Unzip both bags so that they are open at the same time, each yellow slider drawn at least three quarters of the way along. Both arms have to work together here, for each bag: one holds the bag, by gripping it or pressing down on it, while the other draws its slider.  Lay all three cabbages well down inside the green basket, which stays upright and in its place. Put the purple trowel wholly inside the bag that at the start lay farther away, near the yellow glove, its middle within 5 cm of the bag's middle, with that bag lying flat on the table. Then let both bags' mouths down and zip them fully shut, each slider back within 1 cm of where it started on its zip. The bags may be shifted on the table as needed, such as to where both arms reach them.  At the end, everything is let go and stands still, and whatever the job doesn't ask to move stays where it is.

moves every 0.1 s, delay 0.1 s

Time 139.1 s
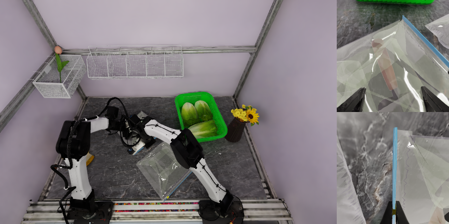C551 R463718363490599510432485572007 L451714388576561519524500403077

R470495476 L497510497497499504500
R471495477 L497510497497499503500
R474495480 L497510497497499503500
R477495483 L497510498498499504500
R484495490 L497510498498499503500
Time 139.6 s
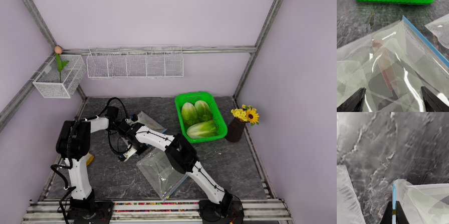C551 R453718353490599511433485572007 L451714388577561519524500403077

R490495495 L497510498498499503500
R490495496 L497510498498498504500
R490495496 L497510498497498504500
R491495496 L497510498497498504500
R490495496 L496510498497498504500
R491495496501499502525 L496510498498498504500
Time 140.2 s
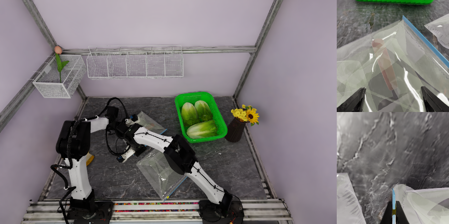C551 R453718353491599512433486573007 L451714387577561519524500403077

R491495496501499502525 L497510498498498504500
R494498497500499502515 L497510498498498504500
R504503503 L497510498497498504500
R508504507 L496510497497498504500
R509504508 L496510498497498504500
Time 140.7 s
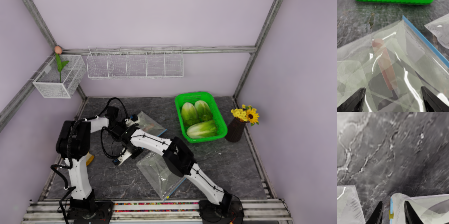C551 R448716349488599512431483570031 L451714387577561519524500403077

R509493507 L496510498498498504500
R508480505 L497510498498498504500
R506468504 L497510498498498504500
R505458504 L497510498497498504500
R504467502 L496510497497498504500
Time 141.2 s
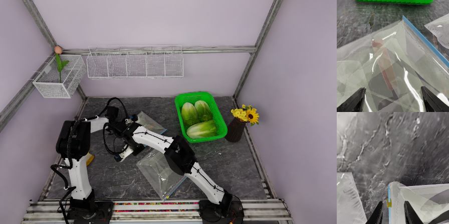C551 R450710353488598513433482573031 L451714387577561519524500403077

R506481499 L496510498497498504500
R507491496499498497500 L497510498498498504500
R505493497 L497510498498498503500
R502492498 L497510498498498504500
R501493499 L497510497497498504500
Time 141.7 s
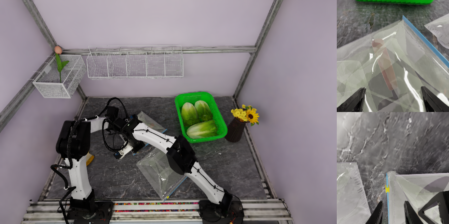C551 R452707353489599512433484573031 L451714387577561519524500403077

R500494500 L497510497497498504500
R500496500 L496510497497498504500
R500497500 L496510498497498504500
L496510498498498504500
L497510498498498503500
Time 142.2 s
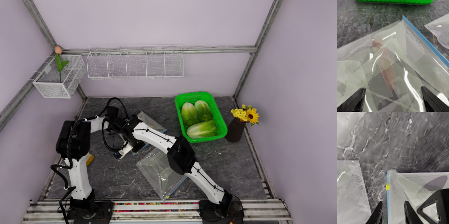C551 R452706353489599512432484572031 L451714387577561519524500403077

L497510498498498504500
L497510497497498504500
R509497489 L499497502497497504500
R519496477500500500500 L501484508497496504500
R527493468499501500500 L503471514498494503500
R514487476501500503500 L503470514499495502500
R508486477502500504500 L505458512501495499500
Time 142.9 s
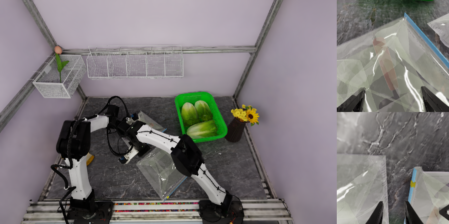C551 R461705344494599508431490571031 L450713389572567519527497404077

R512492475502501503500 L507446509502495498500
R521497467 L508435508503495497500
R517497473 L508436508505495496500
R514494475501502502500 L516438498506496495500
R515494475501502502500 L523444487506496494500
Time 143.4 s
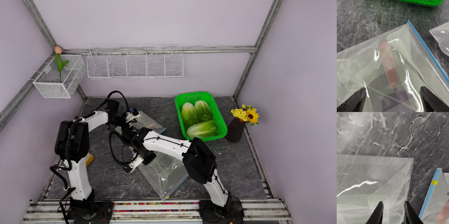C551 R468702334494599508430490571031 L449706390569570520532495405077

R523497468 L528448478506496494500
R519497474 L524453483507496494500
R518496474500501501500 L524459486509495494500
R519497473 L526464485509495493500
R526499466499502499500 L530468478509494493500
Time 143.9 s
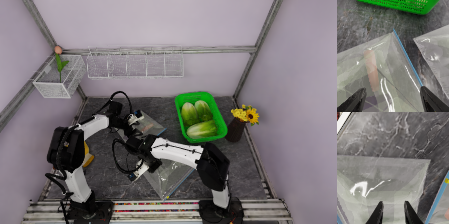C551 R475700324493599508430489570031 L456701379567571520536493407077

R520498472 L528465486510496493500
R520497473499502500500 L528462489511495492500
R523499472499502499500 L528462489512494492500
R530501465498502497500 L530465481511493492500
R523500472499502498500 L528464487510495491500
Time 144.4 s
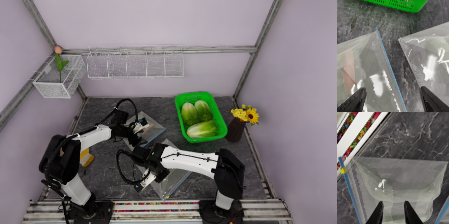C551 R485698311493599507429490570031 L465702365564573523540494408077

R524500472498503498500 L528463490510494490500
R527501470498503497500 L529464489510494490500
R533502464498502496500 L532466481510493491500
R527502471498502497500 L530464486510495490500
R520514480499503497500 L529464488510494489500
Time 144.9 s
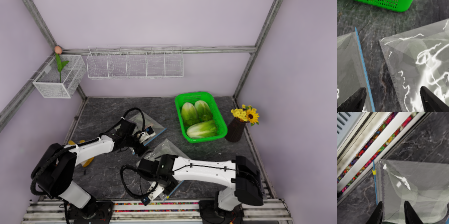C551 R492696300493600506428491569031 L472703354562574525542496409077

R514527487499504497500 L530465487509493489500
R512537486499503497500 L533466480509492489500
R506528491 L530464486509494488500
R499515496501503502500 L528464488508494487500
R495506499501503503500 L529465487508493487500
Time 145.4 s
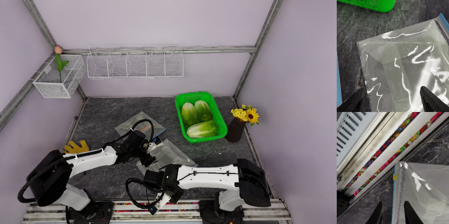C551 R499704294498600504429496570031 L480704343559575530545499411077

R496504499501502502500 L534466479508494487500
R499504499 L531465484507496487500
R500504499 L525476492506495486500
R501504499 L522488496506495485500
R501503499 L523497492505496486500
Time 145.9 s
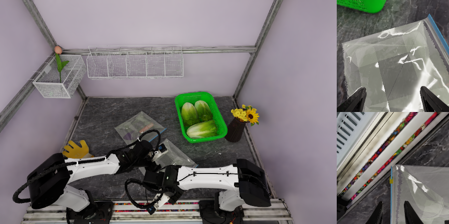C551 R497705294495600505430493571031 L486706334558574533547502412077

R501502500 L523503494505498486500
L521500502505498486500
L515502504504498487500
L513496504502498488500
L512494503502498489500
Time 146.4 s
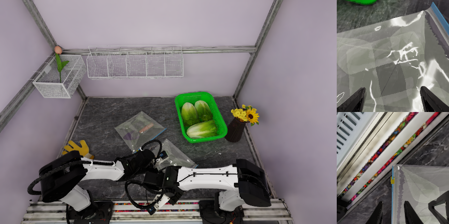C551 R498705294495600505430493571031 L488716331560571536548503412077

L512493503501498489500
L510497501500499491500
L508497499499499492500
L505499497498500494500
L503502496497500495500
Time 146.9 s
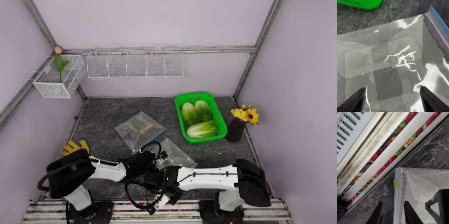C551 R498705294495600505430493571031 L491717333564566539549504413077

L502505495497500496500
L501507493496500497500
L500510492496500498500
L498509492495500499500
L496509491494500500500
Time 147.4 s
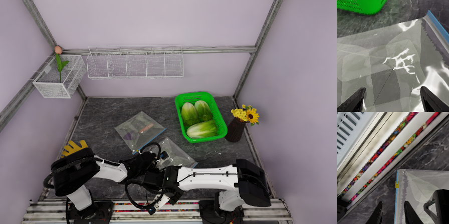C551 R498705294496600505430493571031 L493717334567562541549504413077

L495509491494500501500
L495509490494500501500
L495509490494500502500
L495509490494501502500
L494509491494500502500
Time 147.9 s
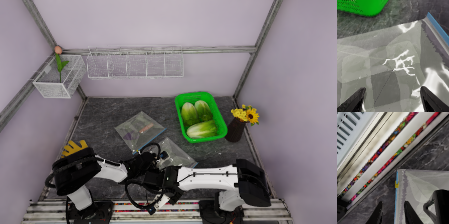C551 R498705294496600505430493571031 L493717334567562541550504413077

L495508492494500502500
L495508492495500502500
L495508492495500502500
L495508492495500502500
L495508493495500502500
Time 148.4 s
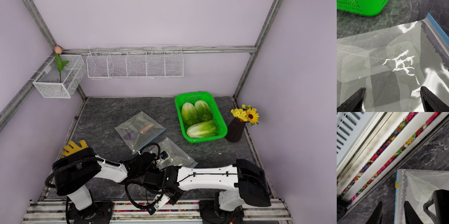C551 R498705294496600505430493571031 L493717334568561541550503413077

L495508493495500502500
L494508493495500503500
L494508493495500503500
L494508493496501503500
L494508494496501503500
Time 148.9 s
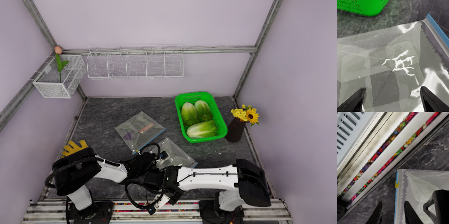C551 R498705294496600505430493571031 L493717334568561541550502413077

L495508494496500503500
L495508494496501503500
L495508494496501503500
R497512504 L495508494496500503500
R493525508500502500500 L495508493496501503500
R492529507 L495507494496501503500
R491526506 L495508495496500503500
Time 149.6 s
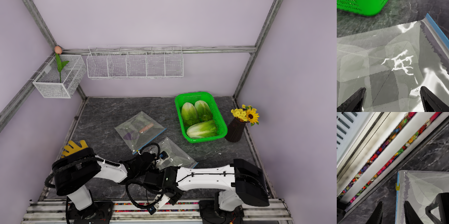C551 R498711295499600505431496572031 L493717333568561540550501413077

R490518504500499504500 L495508494497500503500
R490514503500499504500 L496507494497500503500
R491510502500499503500 L495507495497500503500
R492506501 L495507496497500503500
R493503501 L495507496497500503500
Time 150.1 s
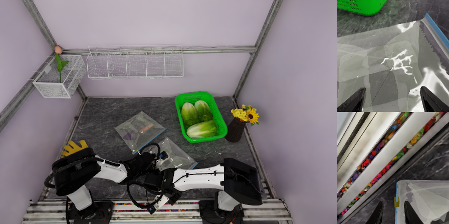C551 R497716296497600505431494573031 L493717333568562540550501413077

R495502501 L495507496497500503500
R496502500500499501495 L495507495497500503500
R497502500500499501495 L495507495497500503500
R497502500499499501495 L495507496497500503500
R498502500499500501495 L495507496497500503500
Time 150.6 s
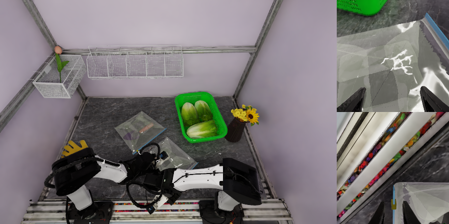C551 R496716296496600506431493572026 L493717333568562540550501413077

R499501500499500500495 L495507496497500503500
R500501499499500500495 L495507495497500503500
R500500499500500500495 L495507495497500503500
R500499499500500500495 L495507495497500503500
R500499500500500500495 L495507496497500503500
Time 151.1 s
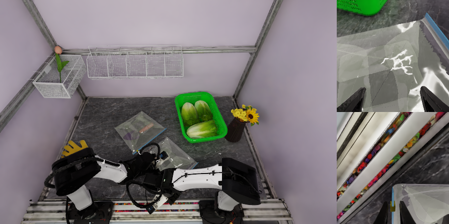C551 R496717296495600505431493572017 L493717333568562540550501413077

R500499500500500500495 L495507496497500503500
R500499500500500500495 L495507495497500503500
R500499500500500500495 L495507495497500503500
R500499500500500500495 L495507496497500503500
R500499500500500500495 L495507496497500503500
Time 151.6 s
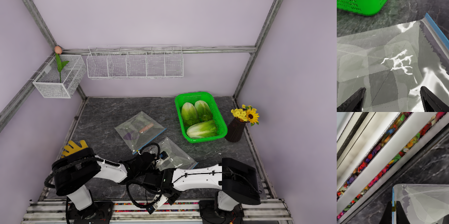C551 R496717296496600505431494572006 L493717333568562540550501413077

R500499500500500500495 L495507496497500503500
R500500500500500500495 L495507495497500503500
R500499500500500500495 L495507495497500503500
R500499500500500500508 L495507495497500503500
L495507496497500503500
R511500511 L495507496497500503500
R521500521 L495507496497500503500
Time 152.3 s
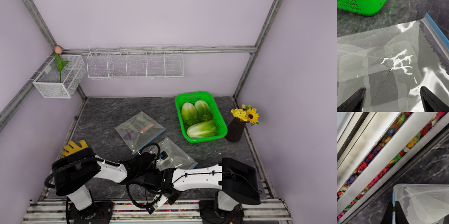C551 R496717296496600504431494572006 L493717333568562540550501413077

R524500524 L495507495497500503500
R527500527 L495507495497500503500
R528499528 L495507495497500503500
R526499525 L495507496497500503500
R527499526 L495507496497500503500
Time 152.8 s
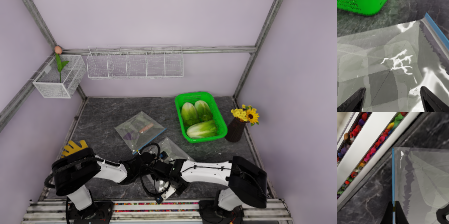C551 R506717306496600503432495573006 L493717333568562540550501413077

R528499527502498501500 L495507496497500503500
R525499525 L495507495497500503500
R526499526502497501500 L495507495497500503500
R527499527502497500500 L495507495497500503500
R524499524502497500500 L495507496497500503500
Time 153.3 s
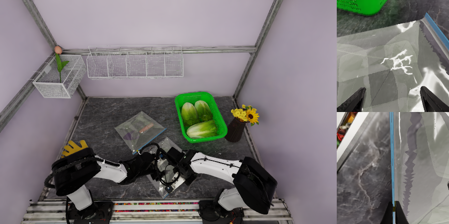C551 R518717317496600503433495574006 L493717333568562540550501413077

R525499525502497501500 L495507496497500503500
R527499527502497501500 L495507496497500503500
R524499524502497501500 L496507495497500503500
R522499523502497500500 L496507495497500503500
R521499522501497500500 L495507496497500503500
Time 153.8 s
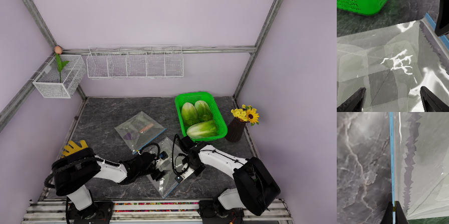C551 R528716327495600504433494574006 L493717333568562540550501413077

R520499521 L495507496497500503500
R518499519 L495507496497500503500
R510499511 L495507495497500503500
R506499507 L495507496497500503500
R505499506 L495507496498500503500
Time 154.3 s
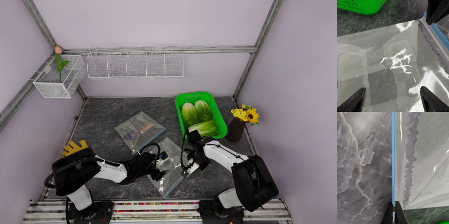C551 R533716331492600503431492572006 L493717333568562539549501413077

R505499506502500497500 L495507496498500503500
R505499506502501497500 L495507496498500503500
R505499506502501497500 L495507497498500503500
R505499505502501497526 L495507497498500503500
R505500505502501497526 L495507497498500503500
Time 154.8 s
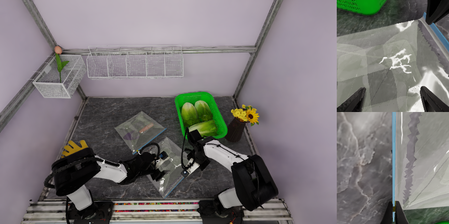C551 R533716332493600503430493572011 L493717333568562539549500413077

R502500502501501499515 L495507496498500503500
R496500499 L495507496498500503500
R495500498 L495507496498500503500
R495500497 L495507497498500503500
R493489496 L495507497498500503500
R492478494 L495507497498500503500
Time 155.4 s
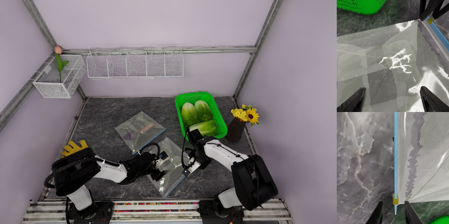C551 R536716334497600506431494572031 L493717333568562539549500413077

R491467493 L495507497498500503500
R492463489 L495507496498500503500
R496474486497500501500 L495507496498500503500
R500487485496500500500 L495507496498500503500
R502497485495500500500 L495507497498500503500
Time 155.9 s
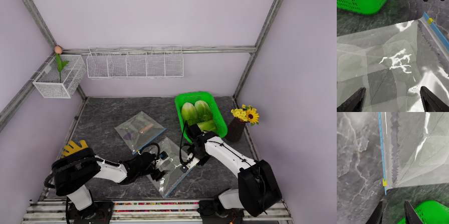C551 R533706334495600508431491572031 L493717333568562539549500413077

R501498488496500500500 L495507497498500503500
R500498491 L495507497498500503500
R499498492 L495507496498500503500
R499498494 L495507496498500503500
R499498496 L495507496498500503500
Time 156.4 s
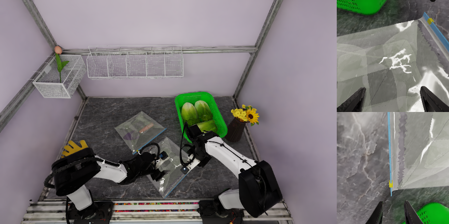C551 R533706332496600505431493572031 L493717333568562539549500413077

R500499497 L495507497498500503500
L495507497498500503500
L495507497498500503500
L495507496498500503500
L495507496498500503500
R506483506500508500521 L503490501498500503500
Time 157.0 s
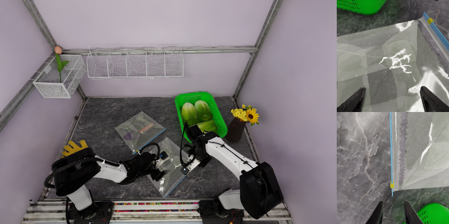C551 R533705332495600505431493572031 L493717333568562539549500413077

R511464511500515500521 L510472507498500503500
R515448516501521500533 L512454509498500503500
R518442517500524500522 L515436511
R516463505497518498512 L515422510505500494505
R512484497495511497500 L519428513509501489505
